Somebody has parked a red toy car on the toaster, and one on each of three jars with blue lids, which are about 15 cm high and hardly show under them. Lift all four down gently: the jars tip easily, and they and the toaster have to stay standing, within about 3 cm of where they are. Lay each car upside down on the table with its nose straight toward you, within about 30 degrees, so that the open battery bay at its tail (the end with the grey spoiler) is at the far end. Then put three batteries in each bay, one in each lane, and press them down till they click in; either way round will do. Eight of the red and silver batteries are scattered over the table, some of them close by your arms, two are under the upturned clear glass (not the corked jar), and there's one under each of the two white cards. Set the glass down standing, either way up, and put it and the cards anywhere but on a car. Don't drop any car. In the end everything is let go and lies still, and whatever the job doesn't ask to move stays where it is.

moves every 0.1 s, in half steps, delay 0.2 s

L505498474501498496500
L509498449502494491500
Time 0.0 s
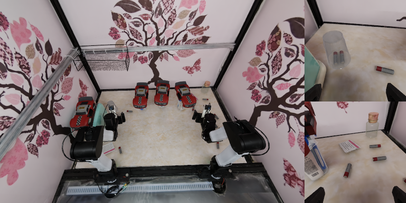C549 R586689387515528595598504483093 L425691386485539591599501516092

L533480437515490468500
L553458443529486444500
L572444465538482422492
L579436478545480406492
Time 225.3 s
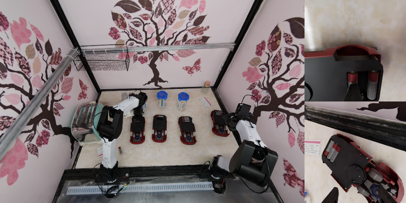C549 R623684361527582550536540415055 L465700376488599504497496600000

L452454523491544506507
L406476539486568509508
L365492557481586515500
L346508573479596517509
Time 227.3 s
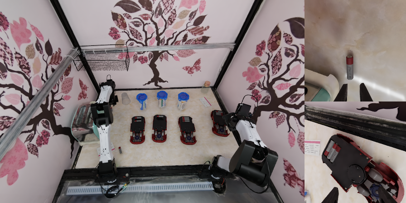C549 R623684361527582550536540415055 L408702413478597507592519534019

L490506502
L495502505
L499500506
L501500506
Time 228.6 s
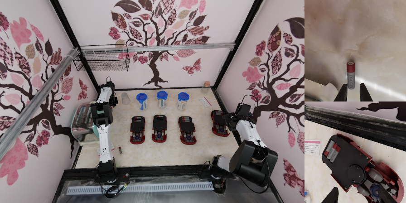C549 R623684361527582550536540415055 L406708413477597506592519533019

L488514501
L494502501
L497502497
L499496494
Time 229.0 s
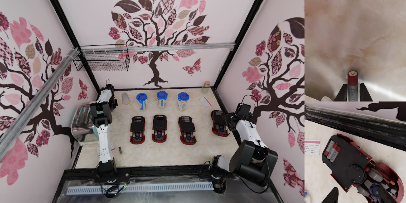C549 R623684361527582550536540415055 L404713412477597507592519534019

L500496492
L500496492
L500496492
L500496492
L501496496
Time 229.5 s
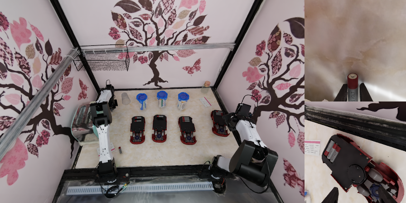C549 R623684361527582550536540415055 L404714413477597507592519534019

L499496494
L499496496
L501496496
L501496496
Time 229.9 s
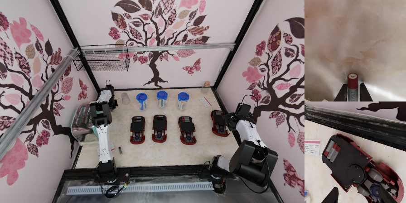C549 R623684361527582550536540415055 L404714412477597508592519535019

L501496496
L501496496
L501498496496500501481
L502496498498500500481
L502496498498500500488
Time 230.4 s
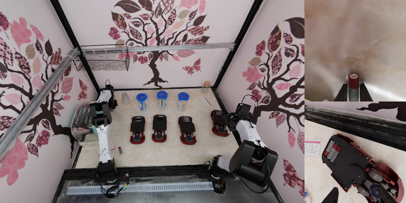C549 R623684361527582550536540415055 L403714412478597508592518535016

L502496498498500500488
L502496498498500500488
L507474494498496500490
L510450492498492500490
L535426482504472499490
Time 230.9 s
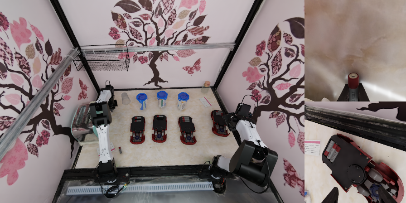C549 R623684361527582550536540415055 L404714411479597507592518534013

L556410477510452500490
L592406463516430497490
L623410454520418496490
L640432440519408494490
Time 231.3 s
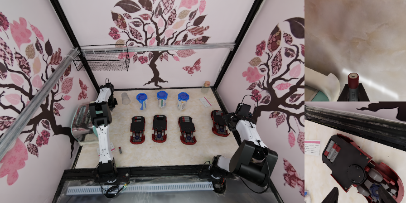C549 R623684361527582550536540415055 L407705407479598502587518546013

L641450436519404492490
L639464434518400490490
L639470434518398490490
L641474436518400488490
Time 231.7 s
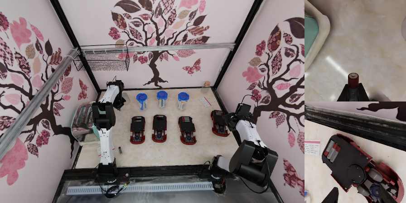C549 R623684361527582550536540415055 L429693397480598500564513576013

L644478437518402488490
L629492442516414488490
L614506450514424489490
L582522465510442490490
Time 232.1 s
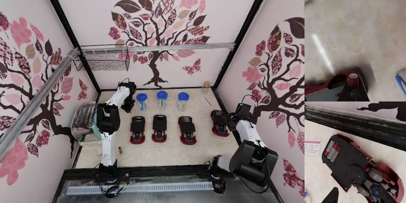C549 R623684361527582550536540415055 L451689387483599499528505596013

L562530482510458492490
L540536497511472493490
L531538503511482493490
L524534507511490493490
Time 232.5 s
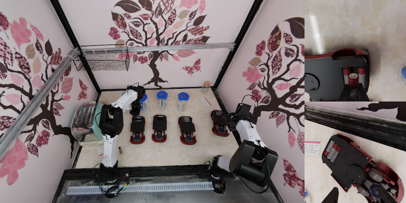C549 R623684361527582550536540415055 L462692379485599497503504600013

L520532506509494494490
L518518508509498494490
L519508510509498496490
L519502510509500496490
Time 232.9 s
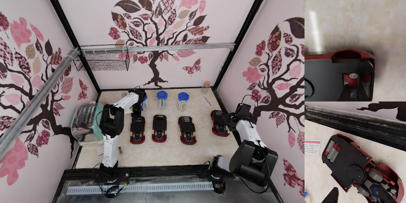C549 R623684361527582550536540415055 L463697378485599496498504600013

L518500508507500496490
L518500506507500496490
L516500507505500497490
L513500505505500497490
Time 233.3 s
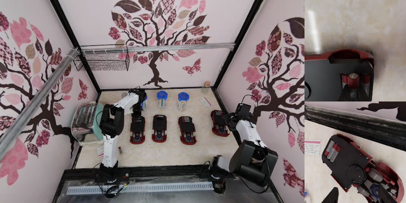C549 R623684361527582550536540415055 L463698379486599497498502600013

L509500504
L504500501
hold
hold
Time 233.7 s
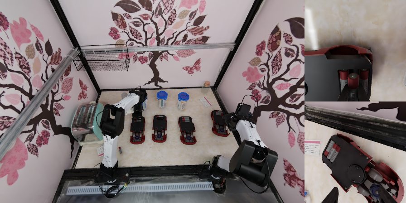C549 R623684361527582550536540415055 L465698379487599500498500600013

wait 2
L500506498
L500512498
L500510500
L500506502
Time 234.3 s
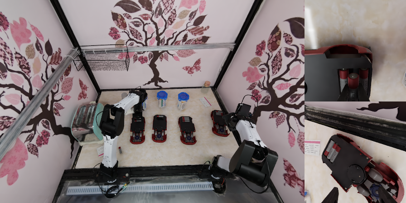C549 R623684361527582550536540415055 L465698379487599500497500600013

L501504504500500500514
L500504502500500500510
L500504502500500500508
hold
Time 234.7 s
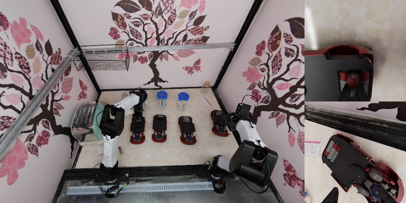C549 R623684361527582550536540415055 L465699379487599500497500600019

hold
hold
L499492496
L497480495496500501500
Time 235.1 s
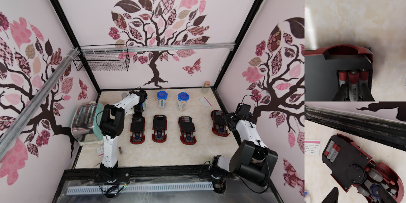C549 R623684361527582550536540415055 L465699379488599500497499600023

L499476496
L500472498498498500500
L500480498
L499486496
L499490496498500500477
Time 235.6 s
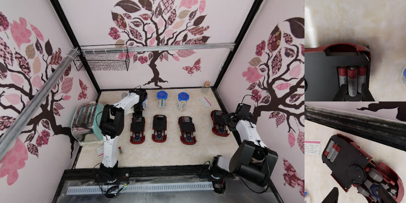C549 R623684361527582550536540415055 L466697380488599501497499600023

L500490500500500500477
L500500500500500500492
L500508502
L502516502
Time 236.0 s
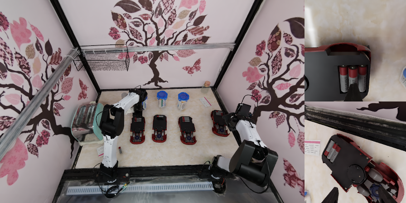C549 R623684361527582550536540415055 L465696379488599500497499600000

L500526502
L500536498
L500544498
L500544498
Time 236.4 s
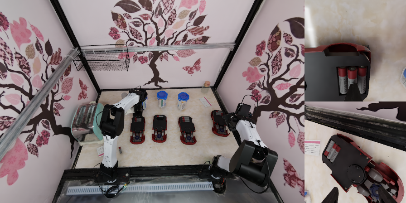C549 R623684361527582550536540415055 L466698380488599501497499600000

L499544494
L499538494
L499536494
L499536494493500504500
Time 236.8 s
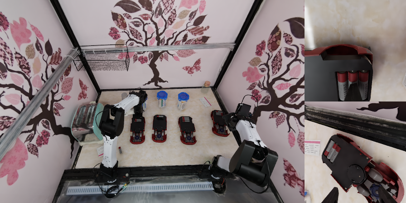C549 R623684361527582550536540415055 L466700379489599503497497600000

L499536494493500504500
L499536494493500504500
L499536494492500502500
L499536494492500502500
L499536494492500502500
L499496494494502501500
L498456492496504501500
L489446478498522500514
L478440466500538500508
L454448424500564502515
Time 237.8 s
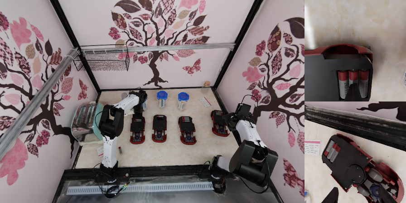C549 R623684361527582550536540415055 L466698379489599503498497600001

L435458394499584504508
L427480375497594507518
L427494383501598506512
L430516387501598504515
